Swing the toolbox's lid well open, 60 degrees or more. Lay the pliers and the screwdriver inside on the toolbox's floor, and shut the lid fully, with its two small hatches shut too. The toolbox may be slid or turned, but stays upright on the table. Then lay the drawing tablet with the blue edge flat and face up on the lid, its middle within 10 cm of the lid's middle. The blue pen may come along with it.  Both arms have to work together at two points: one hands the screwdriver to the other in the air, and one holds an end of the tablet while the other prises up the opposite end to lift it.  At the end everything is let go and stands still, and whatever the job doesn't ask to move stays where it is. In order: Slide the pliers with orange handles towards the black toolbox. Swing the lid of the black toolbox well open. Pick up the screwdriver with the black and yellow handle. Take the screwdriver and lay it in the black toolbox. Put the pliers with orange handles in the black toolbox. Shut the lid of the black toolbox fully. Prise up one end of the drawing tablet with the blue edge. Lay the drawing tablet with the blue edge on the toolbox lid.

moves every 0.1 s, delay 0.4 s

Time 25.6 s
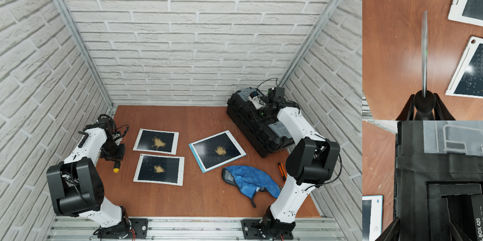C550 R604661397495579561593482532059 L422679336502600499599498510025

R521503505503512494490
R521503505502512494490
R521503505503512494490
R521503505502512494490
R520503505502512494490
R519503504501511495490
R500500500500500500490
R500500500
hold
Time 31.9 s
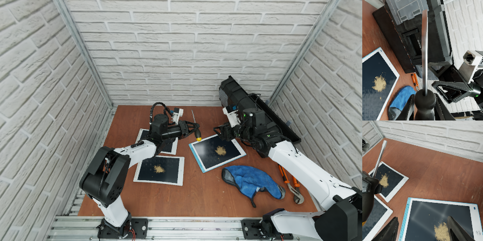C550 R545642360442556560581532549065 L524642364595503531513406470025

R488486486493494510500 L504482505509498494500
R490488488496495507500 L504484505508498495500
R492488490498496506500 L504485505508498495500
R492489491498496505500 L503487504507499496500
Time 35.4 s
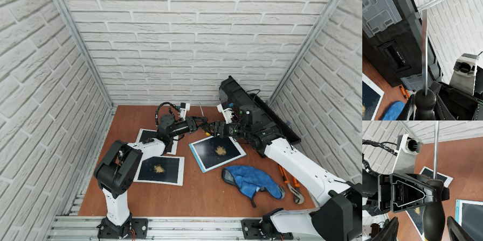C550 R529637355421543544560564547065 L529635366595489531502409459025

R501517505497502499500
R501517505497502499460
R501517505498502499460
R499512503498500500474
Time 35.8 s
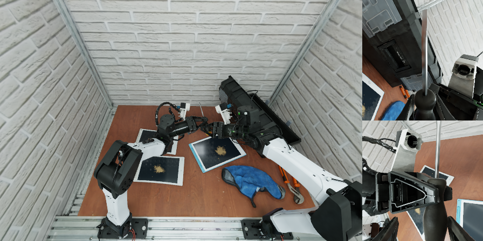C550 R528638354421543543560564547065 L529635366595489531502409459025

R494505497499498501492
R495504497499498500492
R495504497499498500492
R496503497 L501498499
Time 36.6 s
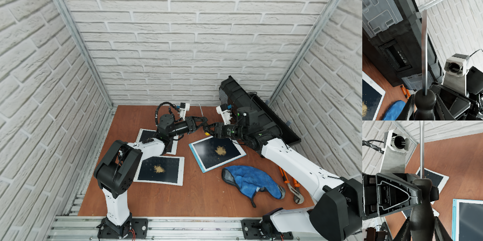C550 R529642357423544546563564544030 L529635366595489530503409458025

R497503496 L502498498
R497503496 L502498499
R497503496 L501498499
R497503496 L501498499
R497503496 L501498499
R497503496 L501498499
R497503496 L501498499
R497503496 L501498499
R497503496 L501499499500500499535
R497503496 L501498499500500499535
R501501499 L499500500501500500521
R512494508502504500490 L492504507
R512490510504504500490 L490506509500497502500
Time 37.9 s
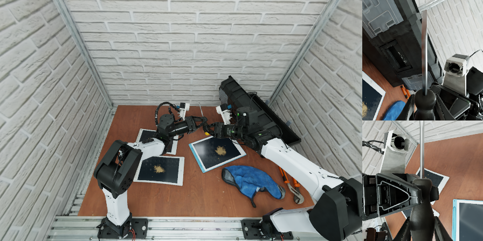C550 R528642356422544545562565544030 L529635366594489531503409459032

R510490509504504500490 L492506507500498502500
R506490506504503500490 L496506504
R503491503503502500490 L499506500
R502491502503501500490 L490505493501502502500
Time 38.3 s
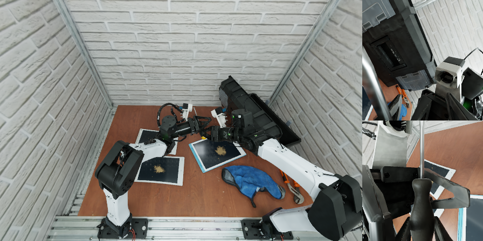C550 R526645354421546539561566544030 L531633364595487529500409459059

R502491502503501500490 L480504487501504501500
R501493502 L467512483498503503500
R500495502 L460511480498503503500
R512499500498502495490 L468523478491503510507
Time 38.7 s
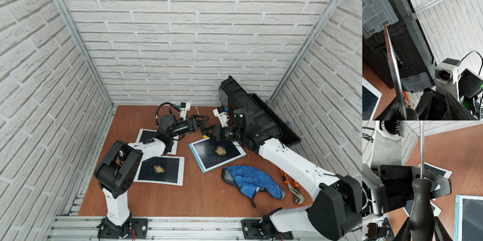C550 R527644355422546541562566544030 L530633366594487531501409458059

R524501497495503491490 L478537479484503517507
R542487503497506487490 L493548477478504525511
R554474507499509486490 L502556474474504530508
R562462512501510486490 L505559471472504535512
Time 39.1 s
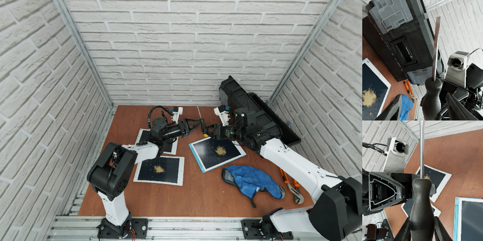C550 R528643355422546543562564544030 L517640364594494533506407463062

R564459512502510487490 L505557469473503539508
R566465512501508489490 L500556465475503545512
R565473513499507491490 L493558462475503550508
R567486517496506492490 L488560460476505556508
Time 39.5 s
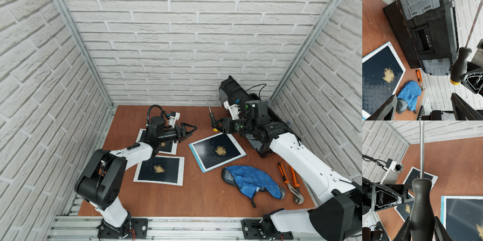C550 R541634360431552550572557540030 L516651360594518530525406479074

R567495520494505495490 L485565457475507561500
R570508521493503494490 L486561459478509558500
R573516521494502494490 L488551463482510553500
R566541518490500493490 L491537472488509539500
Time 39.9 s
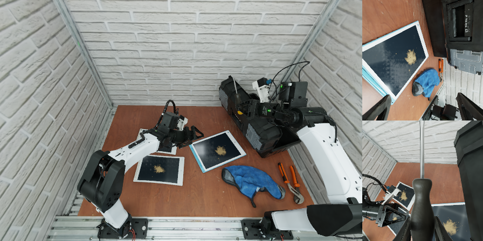C550 R568611368447551568584543533030 L522661354577561520563422494089

R558562515485498494490 L496526481492507528500
R544583509480496495490 L491517484494504519500
R536592507478494495490 L489511488495501513500
R530597502478493495490 L486509488495500509500
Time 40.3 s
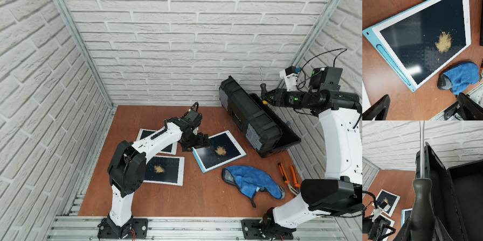C550 R596609376460555573591535523030 L527674348543590503590458493091

R529601499477493495490 L489508489495500507500
R526605497476493496490 L492507490496500506500
R525606495476493496490 L493507491496500505500
R516605493477492499490 L494506492496500504500
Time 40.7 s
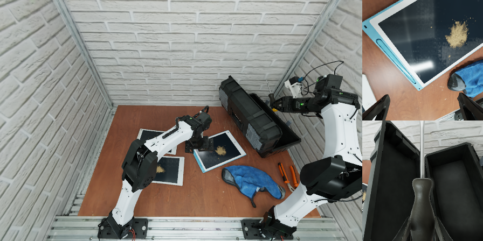C550 R611630379464569563593531520030 L528676346533595500594468491091

R508602491479492501490 L496505495497499503500
R498589490482492504490 L498504497
R490578488485493506490
R488561490489495506490
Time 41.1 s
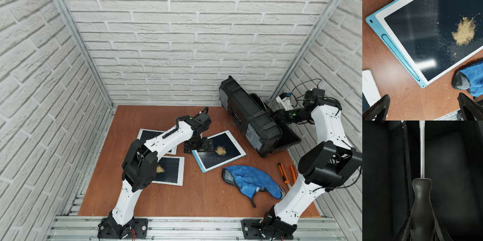C550 R620658379466582545594529519030 L526677345529596498595471491091

R488550491492497505490 L501499501
R491544493494498505490
R491543493494499504490
R489544490492499505490
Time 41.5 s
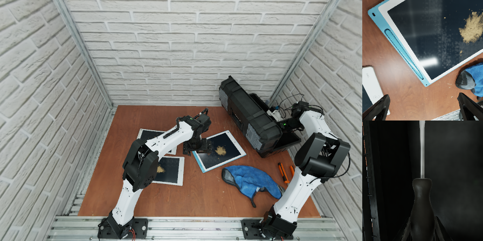C550 R621680378462587532592533520030 L525678344527596496596473492091

R487545486491499506490
R487537486491499506490
R487530487491499506490
R488523489492499506490
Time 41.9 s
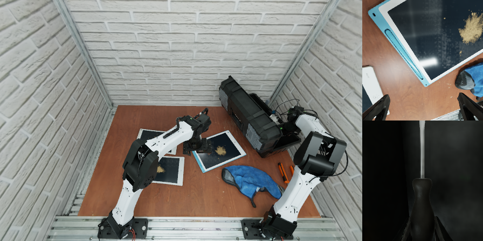C550 R621687378462587532592532521030 L525678344527596496596472493091

R488521488492499506490
R488521488492499506490
R488521488492499506490
R489518489493499505490
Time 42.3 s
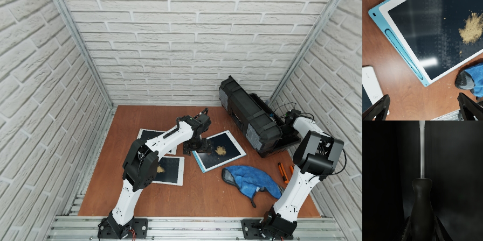C550 R621691377462587531592533521030 L525678344527596496596472493091

R490512491495499504490
R492504494497500503490
R495499498
R497498498
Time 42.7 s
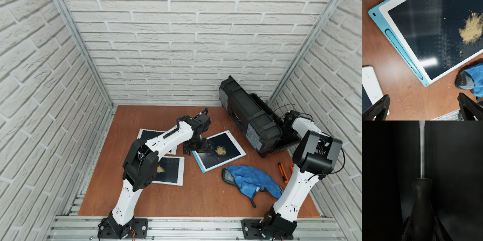C550 R620695376460588528591535520030 L525678344527596496596472493091

R498498499
hold
hold
hold
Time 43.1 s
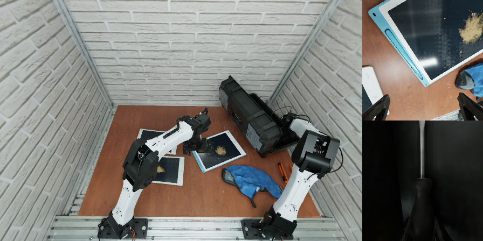C550 R619696375458587525591538520030 L525678344527596496596472493091

hold
R500499500501500500518
R500499500501500500518
R501499501501500500513
R503500501
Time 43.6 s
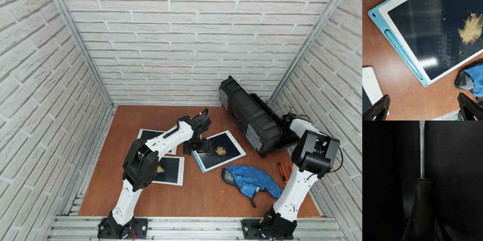C550 R618696374458587525590538520030 L525678344528596497596472493091

R503500501
R503500501
R501488496498500499500
R498477490495500501500
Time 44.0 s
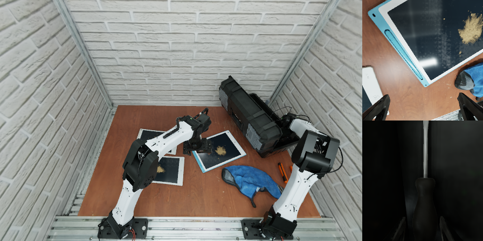C550 R617696374456586525590540520046 L525678344528596497596472493091

R503464494497500497500
R509452499500500494500
R523440492506500485500
R533432482509500477500
R535431458509502474500
R535434441508505473500
R533460426504509478500
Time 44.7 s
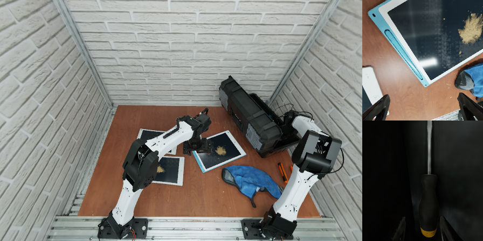C550 R619687374459588524591537519046 L525678344528596497596472493091

R531481422501513482500
R528510421496515487500
R526527423494516490500
R522533431494515492500
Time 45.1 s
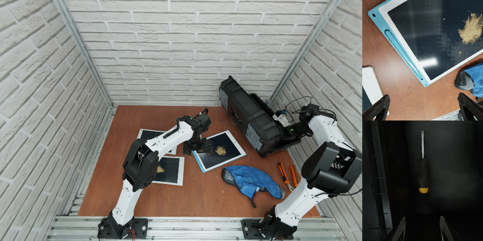C550 R627666358482592535598513517046 L525678344528596497596472493091

R520532438494514492500
R516522455496511493500
R513515466498508494500
R511505483499504495500
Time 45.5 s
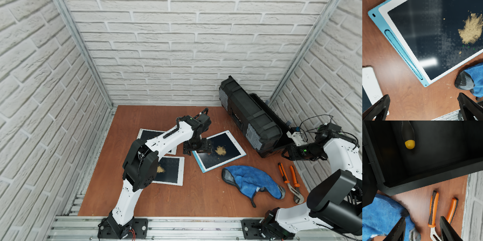C550 R631671333493595531600507500046 L525678344528596497596472493091

R509501493500502496500
R508497499500500496500
R507497500500500496500
R506497499500500497500
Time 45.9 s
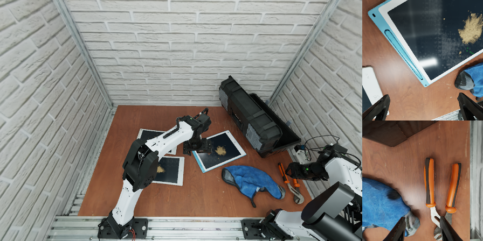C550 R633680316499597526599505486046 L525678344528596497596472493091

R506497499
R505498499
R504498500
R503498500
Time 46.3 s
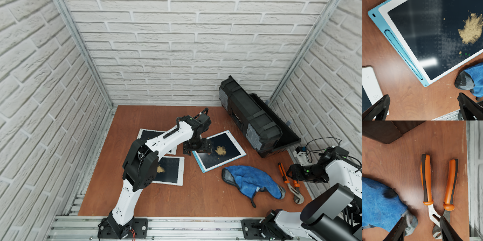C550 R634680316501597526599503485046 L525678344528596497596472493091

R502498500
R501498501
hold
hold
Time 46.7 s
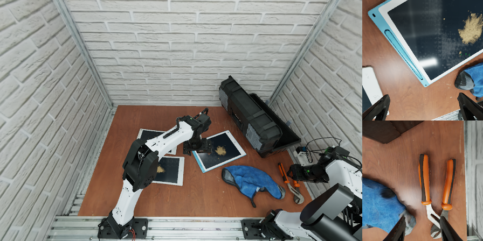C550 R635679315502597526599502485046 L525678344528596497596472493091

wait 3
R507506509503500497500
R513514517506500494500
R510527516504500496500
R502537510500500500500
R497536506498500502500
R497531506
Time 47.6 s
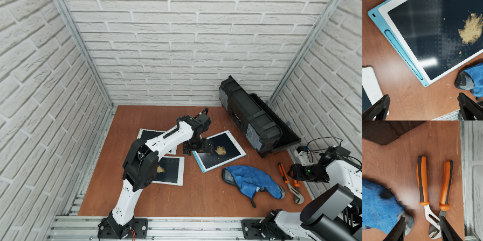C550 R637679317506596529599498486046 L525678344528596497596472493091

R499525506
R498524505
R497520502
R495518500498501503500
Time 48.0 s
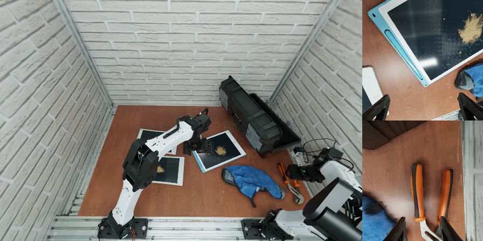C550 R638687320506595529599498487046 L525678344528596497596472493091

R493517498497501503500
R491519497496501504500
R490519496496501505500
R490520495496501505500
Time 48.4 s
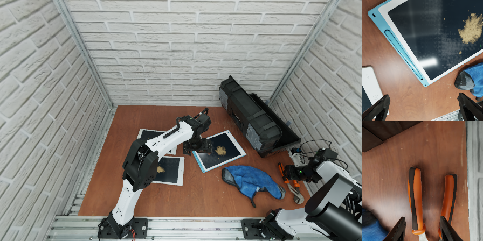C550 R639691321507595530599497487046 L525678344528596497596472493091

R490519494496501505500
R490516495497501504500
R491513496497501504500
R492511496498501503500
